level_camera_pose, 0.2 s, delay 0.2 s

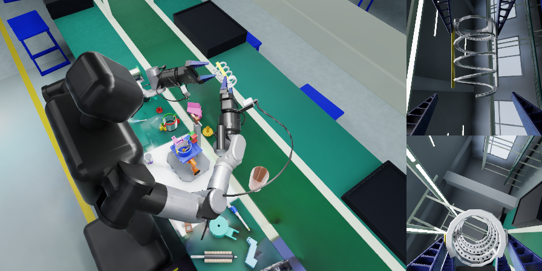R 107 832 796, 7 -25 97, 37 91 21, 72. L 33 841 877, 93 -33 -15, 36 91 21, 97. Camera 1228, 0 84 53, 100 0 0
R527708449507475597537591521072 L508710469593467485536591521097

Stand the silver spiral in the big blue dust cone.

R527708449507475597537591521058 L514708468593467486536591521096
